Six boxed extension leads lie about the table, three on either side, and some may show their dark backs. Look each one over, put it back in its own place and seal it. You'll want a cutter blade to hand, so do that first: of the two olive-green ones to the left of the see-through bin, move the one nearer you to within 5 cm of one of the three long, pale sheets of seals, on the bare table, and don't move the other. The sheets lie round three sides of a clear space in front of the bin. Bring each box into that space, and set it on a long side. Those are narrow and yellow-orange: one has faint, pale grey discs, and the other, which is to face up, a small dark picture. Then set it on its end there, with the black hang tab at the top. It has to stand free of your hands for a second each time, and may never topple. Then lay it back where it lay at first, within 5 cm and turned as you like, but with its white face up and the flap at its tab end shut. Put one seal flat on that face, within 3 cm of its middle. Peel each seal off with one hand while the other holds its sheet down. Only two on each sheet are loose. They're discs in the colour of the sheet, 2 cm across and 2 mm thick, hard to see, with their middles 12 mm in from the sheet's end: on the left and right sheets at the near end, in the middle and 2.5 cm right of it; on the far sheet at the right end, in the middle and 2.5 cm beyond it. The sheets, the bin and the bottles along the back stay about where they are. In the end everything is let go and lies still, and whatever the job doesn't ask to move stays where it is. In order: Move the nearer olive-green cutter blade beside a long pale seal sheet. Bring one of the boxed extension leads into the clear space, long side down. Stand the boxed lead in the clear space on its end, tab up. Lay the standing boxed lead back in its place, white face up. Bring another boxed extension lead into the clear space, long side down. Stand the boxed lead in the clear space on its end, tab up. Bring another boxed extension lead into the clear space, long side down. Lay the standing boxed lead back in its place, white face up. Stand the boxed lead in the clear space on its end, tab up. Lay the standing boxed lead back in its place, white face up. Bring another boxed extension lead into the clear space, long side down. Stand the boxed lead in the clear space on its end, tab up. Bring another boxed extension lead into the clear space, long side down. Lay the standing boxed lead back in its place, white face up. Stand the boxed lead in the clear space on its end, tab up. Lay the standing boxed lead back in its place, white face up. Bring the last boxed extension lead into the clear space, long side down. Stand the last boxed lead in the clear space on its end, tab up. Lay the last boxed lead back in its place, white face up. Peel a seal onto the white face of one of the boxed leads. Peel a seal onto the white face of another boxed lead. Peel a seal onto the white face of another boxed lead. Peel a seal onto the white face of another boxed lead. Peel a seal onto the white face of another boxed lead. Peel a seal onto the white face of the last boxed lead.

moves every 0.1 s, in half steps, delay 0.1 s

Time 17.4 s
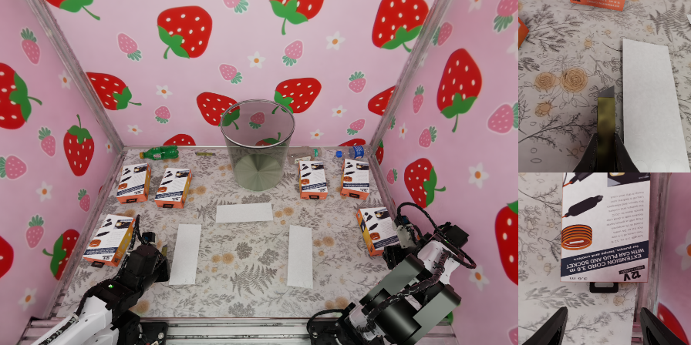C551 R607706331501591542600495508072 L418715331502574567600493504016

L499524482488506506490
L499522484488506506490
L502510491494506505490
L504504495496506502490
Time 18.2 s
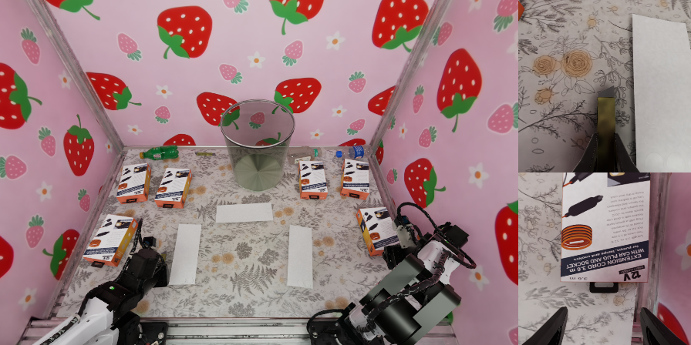C551 R607706331501591542600495508072 L417719328500579562600497504016

L506498499
L504498498
hold
hold
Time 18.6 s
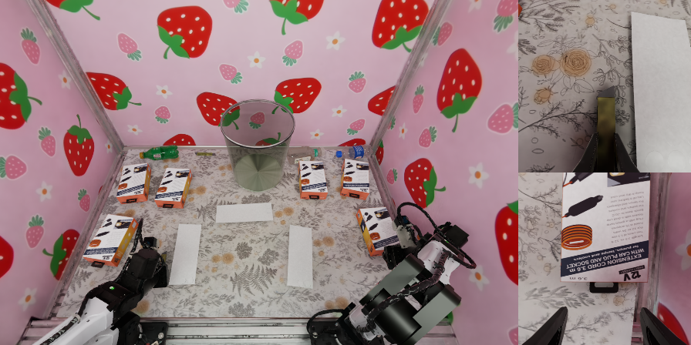C551 R607706331501591542600495508072 L417720328500579561600497503016

hold
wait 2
R504510505 L500502500497500500490
R504518511501500498500 L500506497496500502490
R510538520502500497500 L497514490489500504490
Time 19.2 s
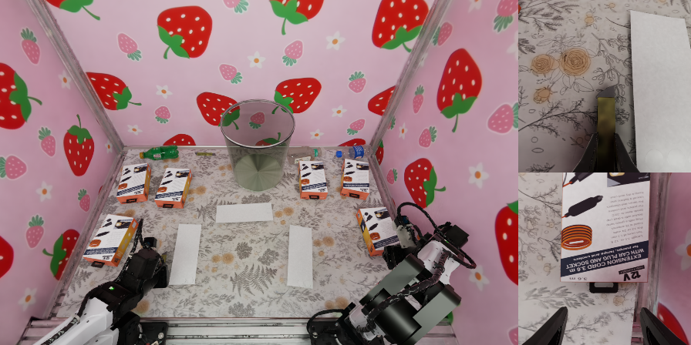C551 R607706331502591542600494508072 L417720328501579561600497502016

R512558527502502497500 L494520488487500508490
R510564527 L492520487485500506521
R507556528501502498500 L494514488489498504521
R504540521500502500500 L492510484488498506517
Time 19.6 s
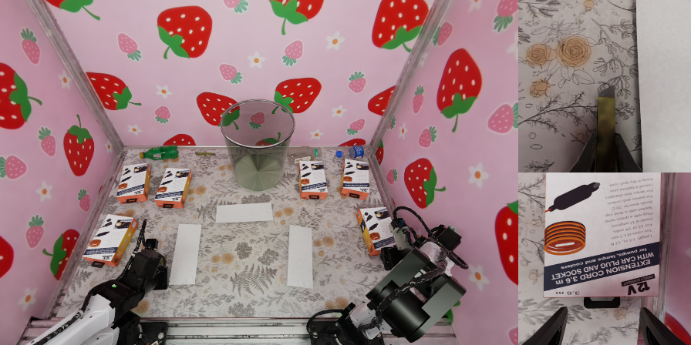C551 R607714333502591542600494507072 L417722326499582557600500502027

R501530516 L490512477485498506500
R498522509 L486498475484498508500
R495516506 L485486474485500506500
R496514505 L495464484489508504536
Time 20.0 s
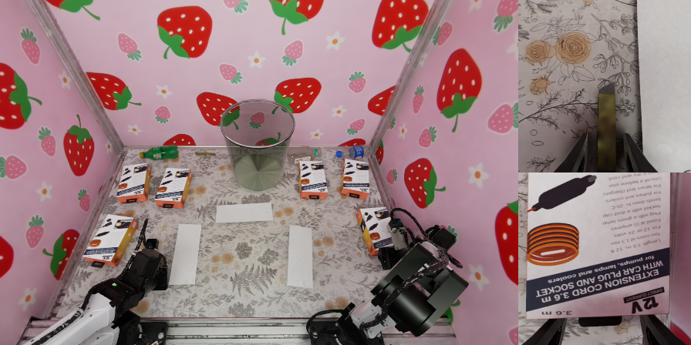C551 R608717334503590543600494506072 L416722325498584554600502501036

R496514505 L505448496496516499536
R495514504 L498446506497520498519
R495514504 L484456505494524498500
R494510501 L463464502492524501500
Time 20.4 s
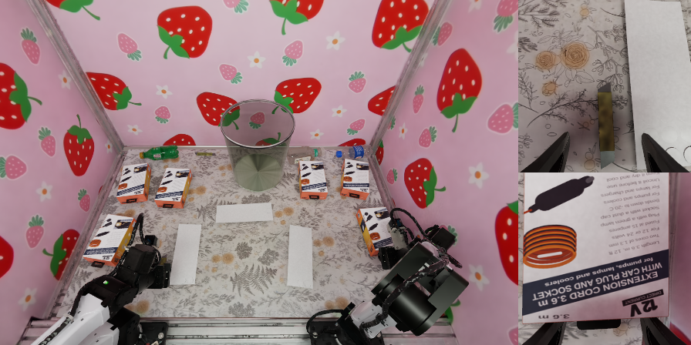C551 R608718335503590543600494506072 L416715325502585552600501495072

R497506500 L456464502494526501500
L449458504499526502500
L446458505503528502500
L440454507508530503500
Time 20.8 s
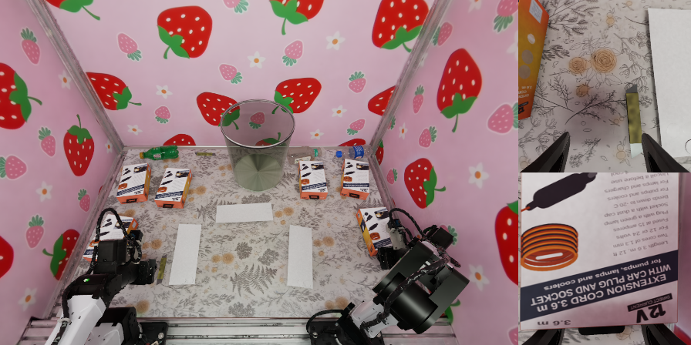C551 R608719335503590542600494506072 L405710325502586550600502494072

L434454511511532506500
L422458514514534508500
L412460517519538512500
L400478507516534505500
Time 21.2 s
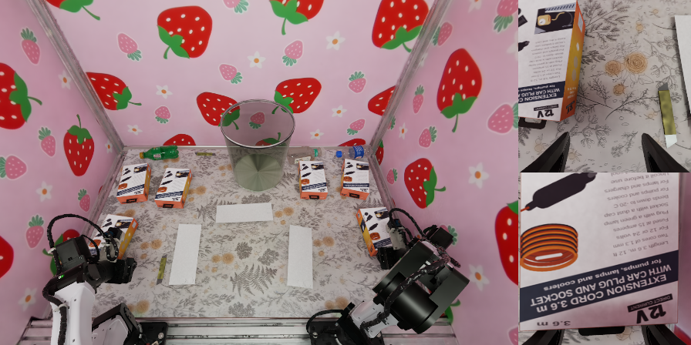C551 R608719335503591542600494506072 L390705325501586551599504490072

L392492501516528502500
L398500499514522498500
L408504499514516495500
L434492505516512499500
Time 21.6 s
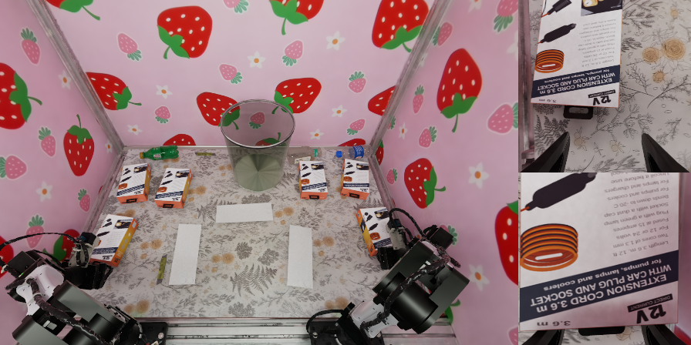C551 R608719335503591542600494506072 L372707322507586551599500486072

L452492507514506498500
L481490508511506498500
L493488510510504497500
L497488510510502497500
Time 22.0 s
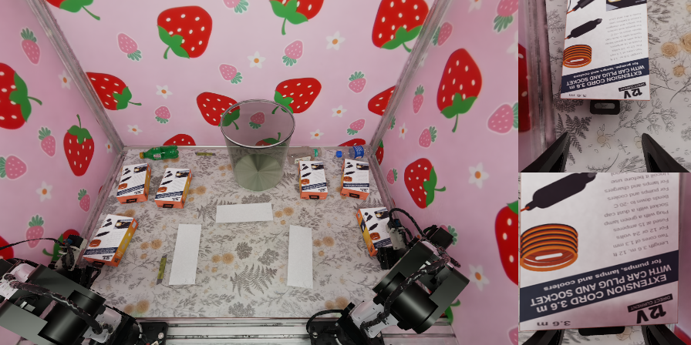C551 R608719335503591542600494506072 L365708322508585553599501483072

L498488509509500494500
L498490509509500494500
L498490509509500494500
L500492507506500495500
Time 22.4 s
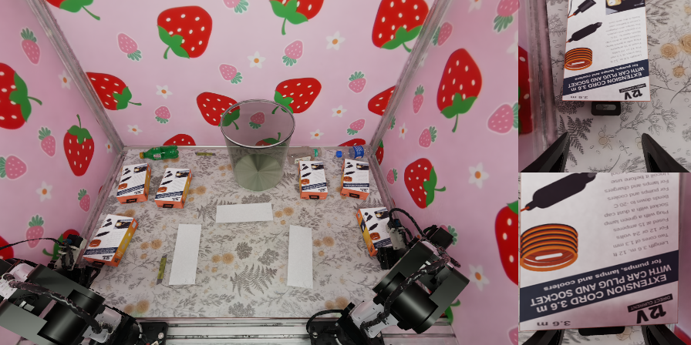C551 R608719335503591542600494506072 L365707322509584554598501482072

L502494504
L504498501
L504500498
L504502498
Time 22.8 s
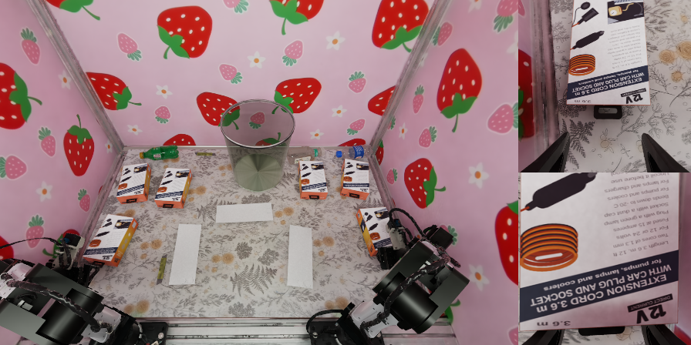C551 R608719335503591542600494506072 L364706323510582556598501482072

L504502498
hold
hold
hold
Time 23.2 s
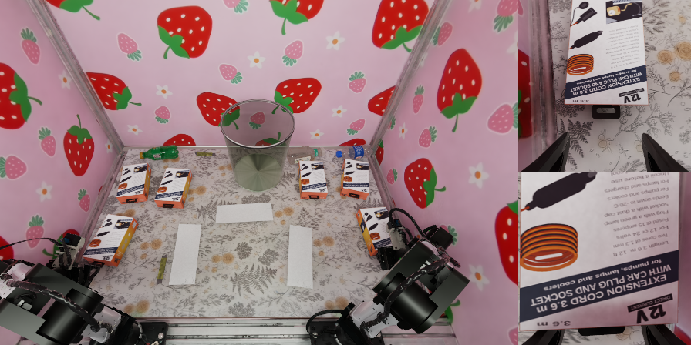C551 R608719335503591542600494506072 L365706323510582556598500482072

hold
R500500500499498502460
R500500500499498502460
R497490500500498500471
R499478502502500497488
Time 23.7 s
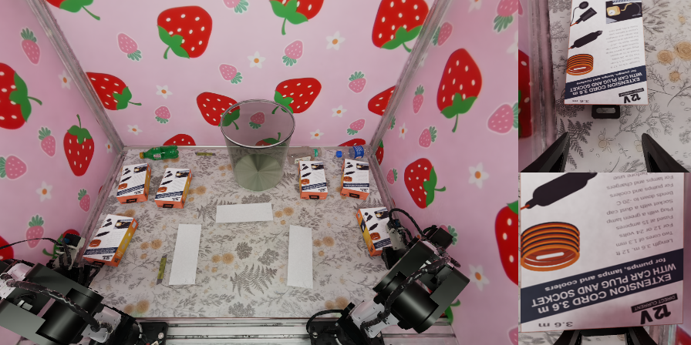C551 R607719335502591542600495506038 L365706323511582556598500482072

R476462499504500505488
R454446501504502511488
R414432505507506528490
R377428510508510543490
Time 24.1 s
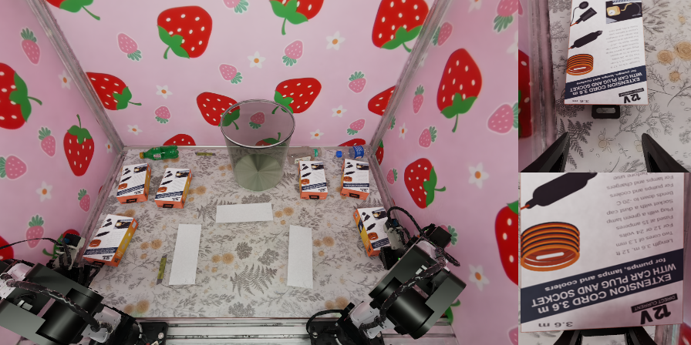C551 R603716334499591541600498507038 L365706323511582556598500482072

R351426518509510554490
R339426524510510560490
R333434530509508564490
R329442532508508569490
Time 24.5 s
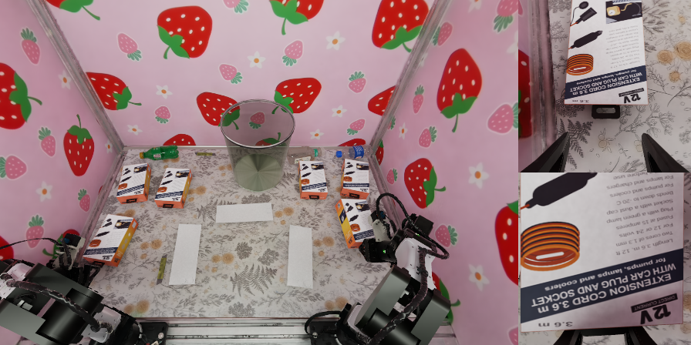C551 R582706337481588543598518507038 L365706323511582556598500482072

R323450530505504574490
R318456526501502578490
R319450524503496580490
R321440528507492580490
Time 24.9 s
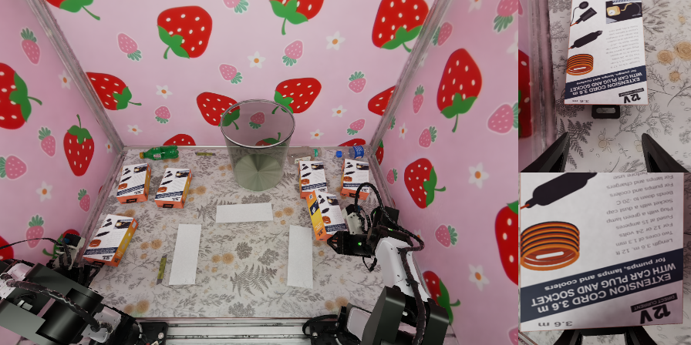C551 R554701339453579541588547509038 L365706323511582556598500482072

R324434521510486580490
R326430512513480580490
R342436497509476574490
R354438488508474569490
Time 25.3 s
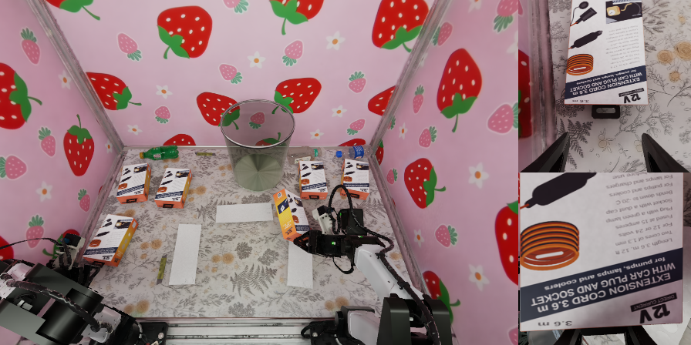C551 R526699338426559532565574514038 L365706323511582556598500482072

R374438485506474562490
R385442484504472558490
R398442483500474553490
R404440481499474552490
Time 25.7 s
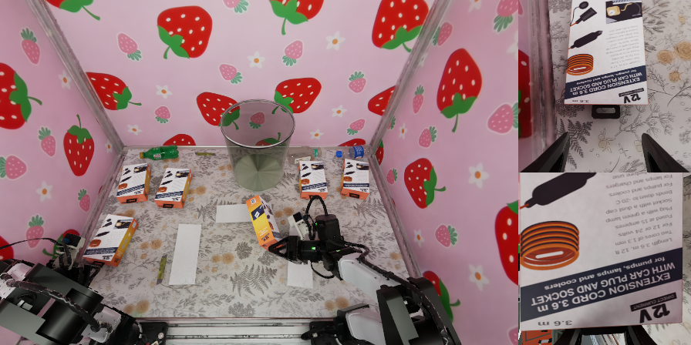C551 R506698332410540517542590513038 L365706323511582556598500482072

R414446475496474545490
R422452471493474540490
R434462471494478531490
R446472472494480525490
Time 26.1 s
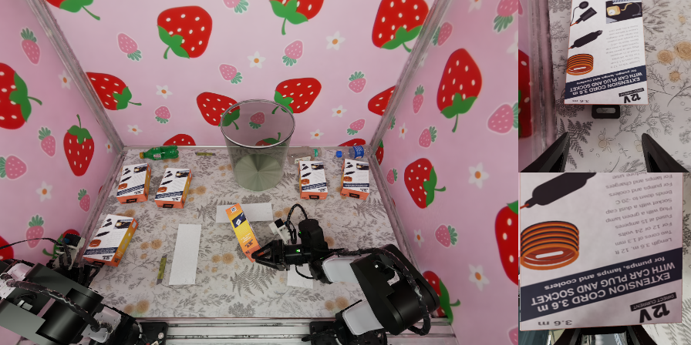C551 R493699326404527501527596504038 L365706323510582556598500482072

R464476481498486519490
R477478488504490515490
R488470496510494513490
R491470498513494512490
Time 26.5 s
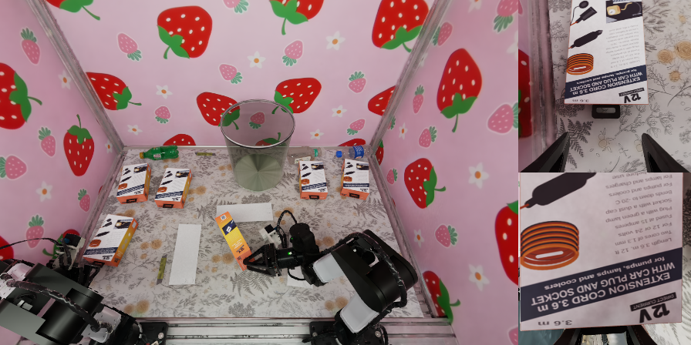C551 R488700322403523493523597497038 L365706323510582556598500482072

R494472501513496512490
R494472501514496511490
R496474502514496511490
R497476500513496510490
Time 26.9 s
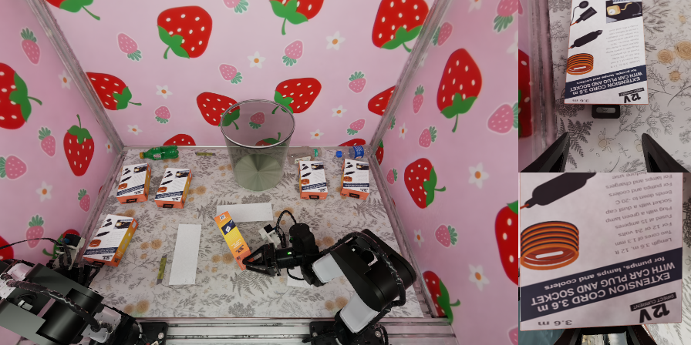C551 R487700322403522493522598497038 L365706323510582556598500482072

R497478500513496510490
R497482500510498507490
R499488502506498505490
R499494502
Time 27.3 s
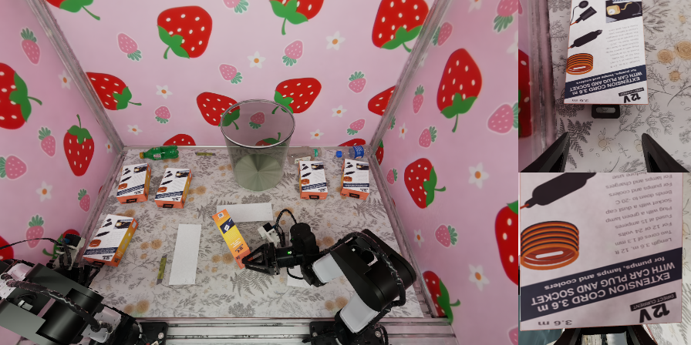C551 R487697322402518492518598502038 L365707323510582556598500482072

hold
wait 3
R500506503503502500490
R499514504
R498528506506502502490
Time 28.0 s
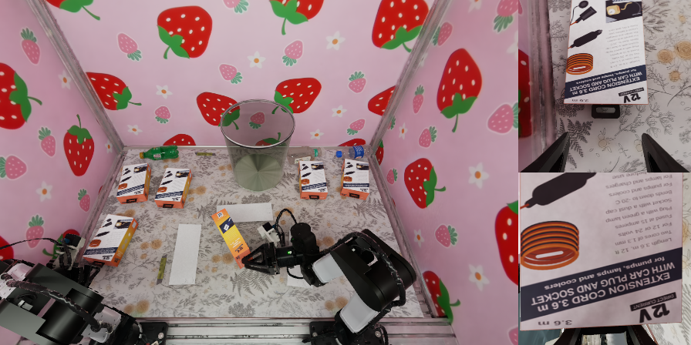C551 R487696322402517492517598503038 L365707323510582556598500482072

R498542506506502502490
R499544504508502503490
R499536504509502504490
R501528506509502504490
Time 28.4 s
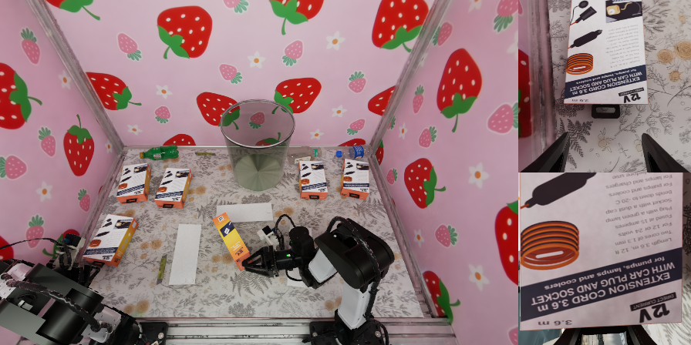C551 R487704322402518491518598502038 L365707323510582556598500482072

R501528506508502503490
R502528501503502500520
R503530500498502499520
R503520500498502499516
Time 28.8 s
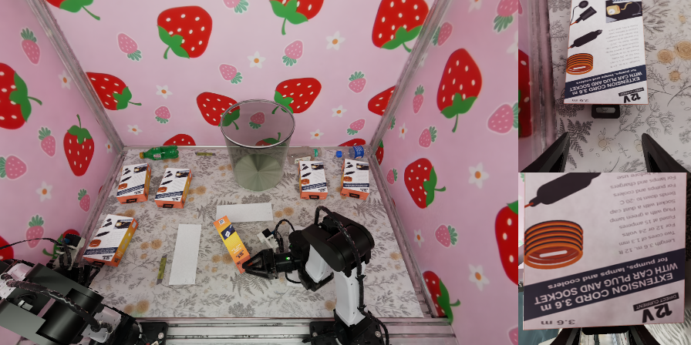C551 R487708322402517492517599503049 L365707323510582556598500482072

R503516500
R505508496497500498500
R509508492495498496500
R524520481487498490500
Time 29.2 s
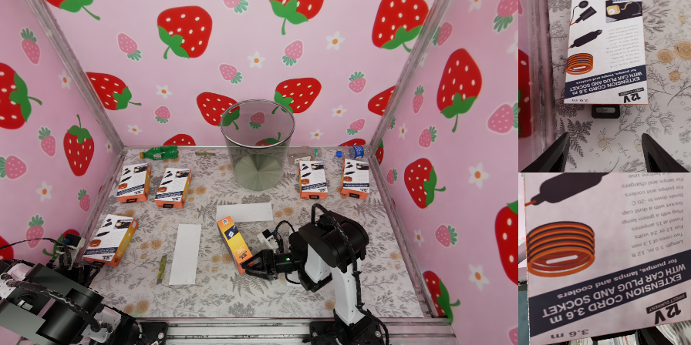C551 R487709322402516492516599505057 L365707323510582556598500482072

R537530470479498484500
R550532460468500476500
R556530455461502468500
R544494481488508473538
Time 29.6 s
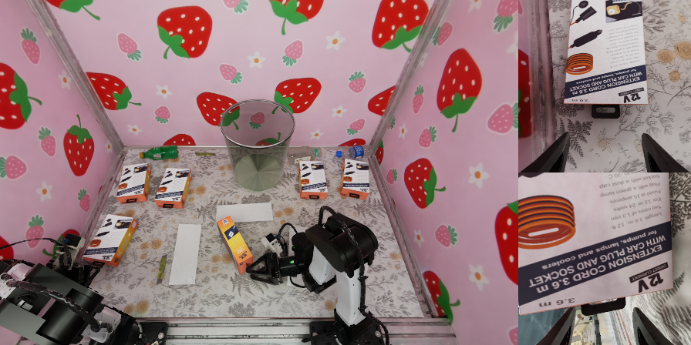C551 R491710318403521490521598498057 L365707323510582556598500482072

R531464506512512477538
R524476521532524471521
R523504532539536462500
R524532531543544452500
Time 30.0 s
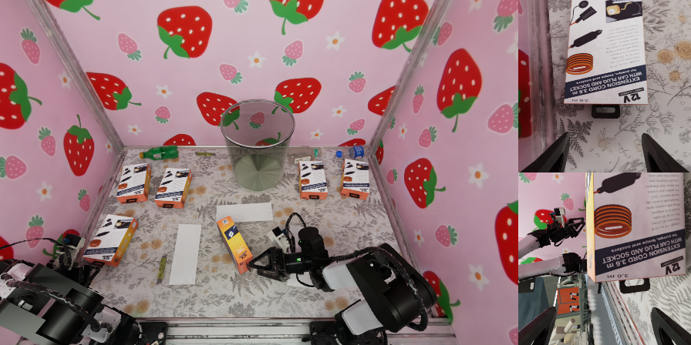C551 R494700320404527500526596512094 L365707323510582556598500482072

R524546521547546448500
R521534518554546448500
R520520527562546451500
R519512534565546454500
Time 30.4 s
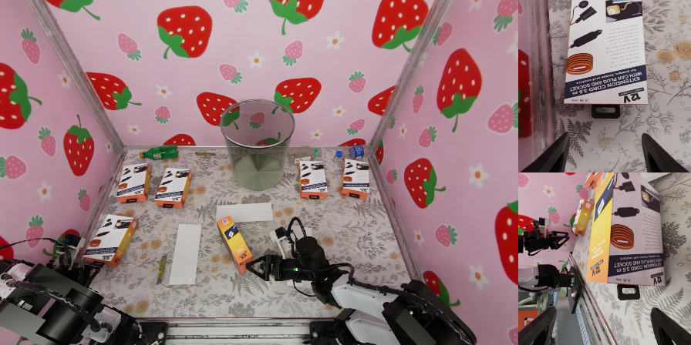C551 R494699320411538524545583533094 L365707323510582556598500482072

R521512538565548454500
R524518538563550452500
R528516539564552451500
R528514539564552451500
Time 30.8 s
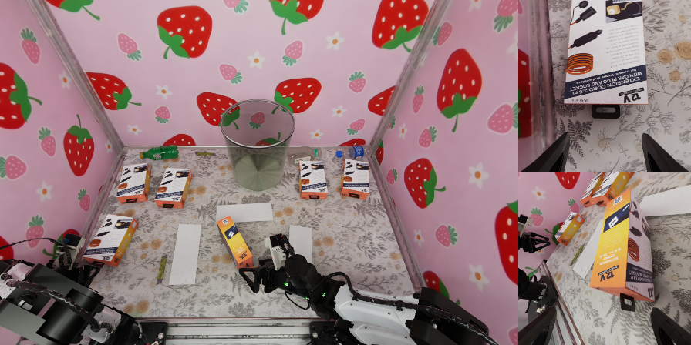C551 R491699320422542547562560550094 L365707323510582556598500482072

R527506538567550450500
R518496529565544454500
R509484522563540460500
R500478517553532470500
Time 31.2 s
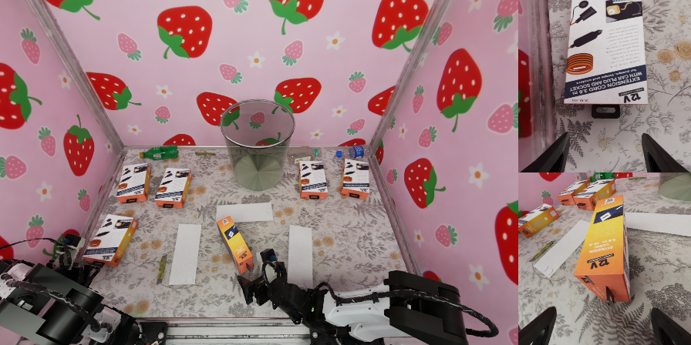C551 R492705319440544567580525555094 L365707323510582556598500482072

R499484512544526475500
R503488512530522483500
R504492508521516488500
R506488512514514495500
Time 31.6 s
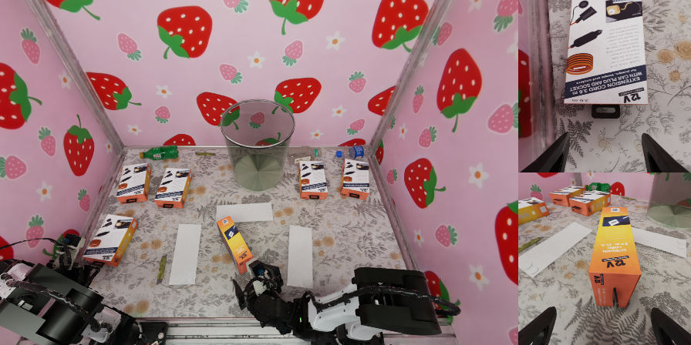C551 R489705318449538577584504554094 L365707323510582556598500482072

R509490512510512497500
R509490512507512498500
R509492512507512498500
R507492510507510498500
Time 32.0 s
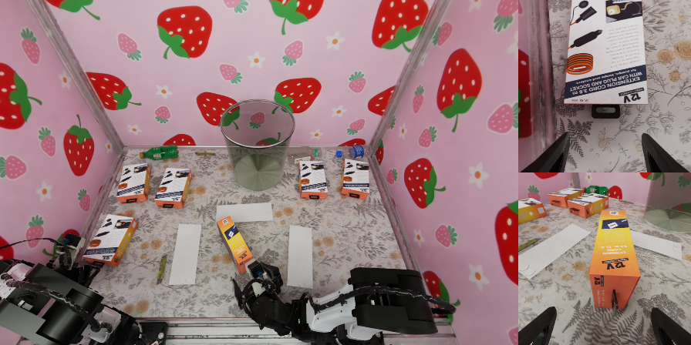C551 R489705318450537579585502553094 L365707323510582556598500482072

R510494510507510498500
R508498509505508496500
R506500505502506497500
R503500502
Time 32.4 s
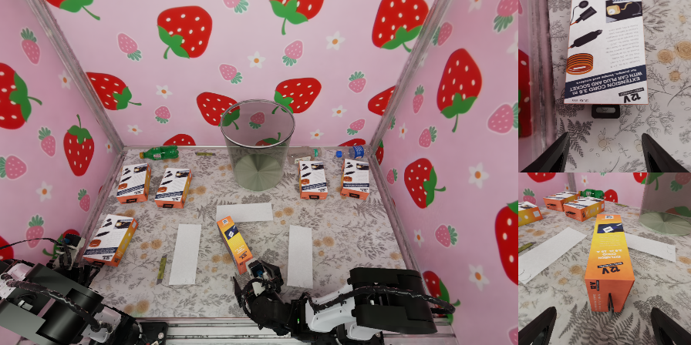C551 R490704319453535581587501550094 L365707323510582556598500482072

hold
R503504500
R503504500
hold
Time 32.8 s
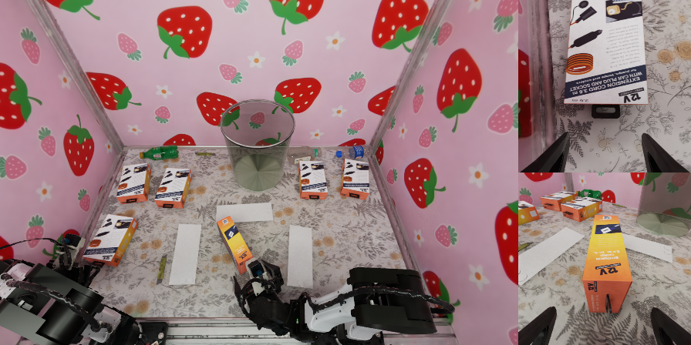C551 R490704320454535582587499549094 L365707323510582556598500482072

hold
hold
R491498508504500505500
R485496516507500510500
R472488537516498519500
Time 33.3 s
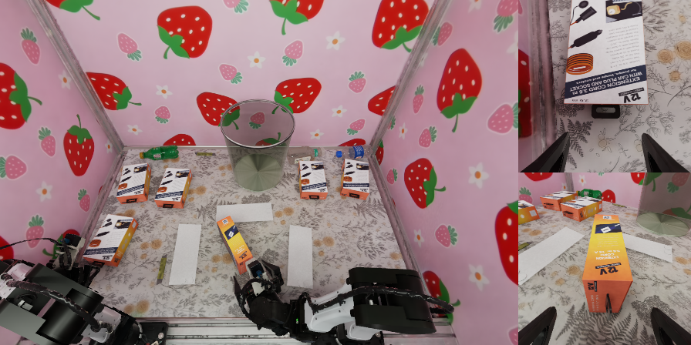C551 R490704320454534582587499549094 L365707323510582556598500482072

R462476551522498527500
R462488557522496521500
R463496550518492516500
R462488541514492515500
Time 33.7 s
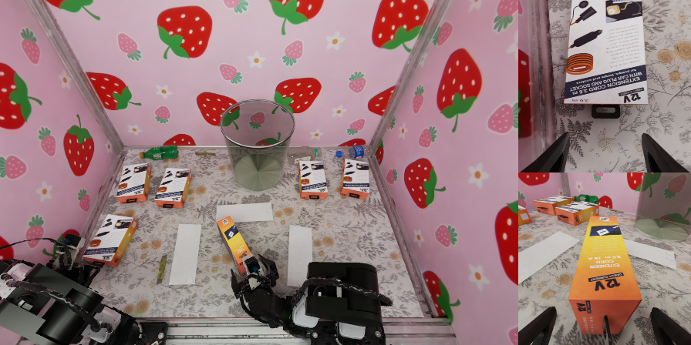C551 R487709327456528585588497547094 L365707323510582556598500482072

R464482535509494514500
R472480527508494513500
R482486521506496509500
R490494513504496505460
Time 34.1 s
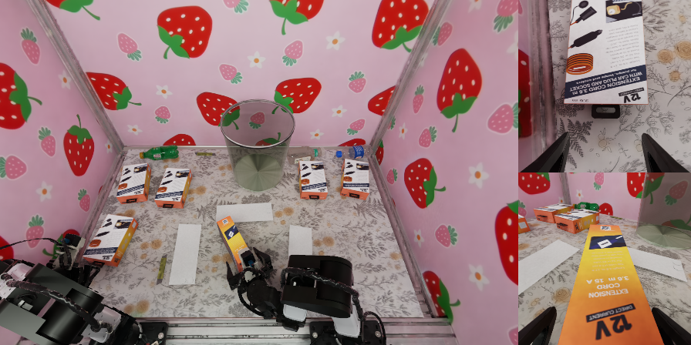C551 R483708333455523586588499547094 L365707323510582556598500482072

R491492506502496504460
R492492504502496504461
R493492502502496504482
R495494504502496504488
